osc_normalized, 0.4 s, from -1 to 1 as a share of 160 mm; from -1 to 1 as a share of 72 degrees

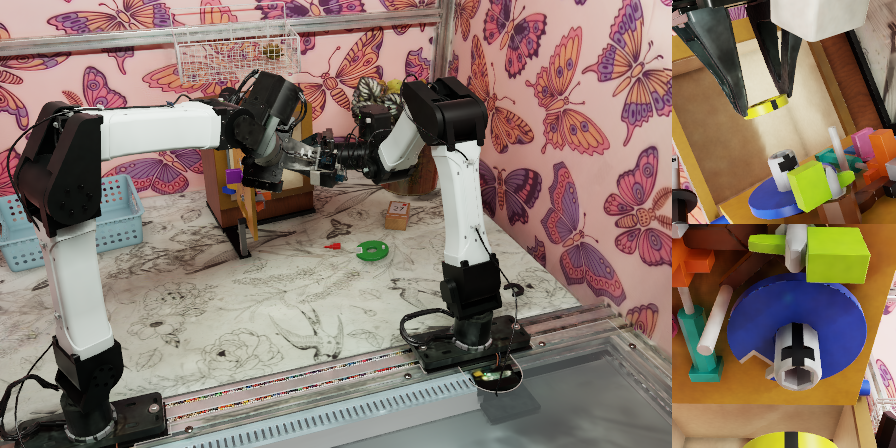R 421 -100 207, 24 97 0, 0 0 100, 35. L 307 -43 265, 80 -27 -53, -44 33 -83, 82. Camera -685 148 715, 82 -26 -51, -30 -95 0

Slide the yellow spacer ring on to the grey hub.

[-0.005, 0.058, -0.004, 0.000, 0.000, 0.000, 1.00, 0.000, 0.000, 0.000, 0.000, 0.000, 0.000, -0.75]
